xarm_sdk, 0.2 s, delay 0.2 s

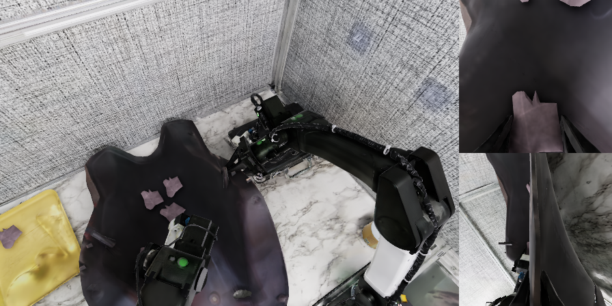R 414 -148 179, 16 87 -47, -47 -35 -81, 11. L 325 112 132, 52 43 -74, -55 -49 -67, 50. Camera 152 -2 752, 46 -27 -85, -51 -86 -1
right.set_servo_cartesian([414.0, -147.9, 179.3, -120.1, 20.3, -21.9])
right.set_gripper_position(102)
left.set_servo_cartesian([324.9, 112.4, 132.1, -137.7, -1.0, -49.4])
left.set_gripper_position(471)

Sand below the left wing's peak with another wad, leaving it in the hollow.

right.set_servo_cartesian([414.0, -147.9, 179.0, -120.2, 20.3, -22.0])
right.set_gripper_position(11)
left.set_servo_cartesian([322.1, 150.6, 195.6, -140.1, 2.7, -54.5])
left.set_gripper_position(96)
